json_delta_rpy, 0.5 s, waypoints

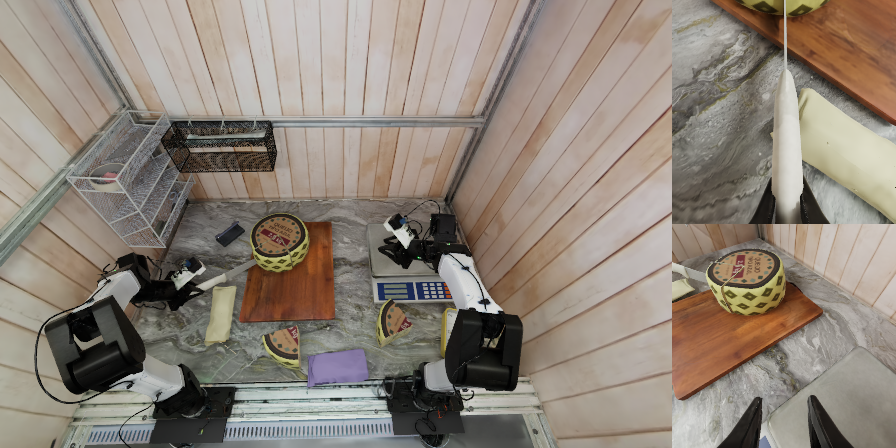R 367 -225 197, 50 71 -50, 82 -58 -1, 31. L 290 352 83, 39 -48 -79, -78 -63 0, 16. Camera -114 -66 890, 63 -2 -77, -2 -100 0

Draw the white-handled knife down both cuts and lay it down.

{"right": {"position": {"x": -0.3, "y": -0.3, "z": 0.7}, "rotation": {"roll": -0.3, "pitch": 0.4, "yaw": -0.1}}, "left": {"position": {"x": -13.5, "y": -6.2, "z": 7.0}, "rotation": {"roll": -0.8, "pitch": -0.4, "yaw": -7.1}, "grip": 0.00}}
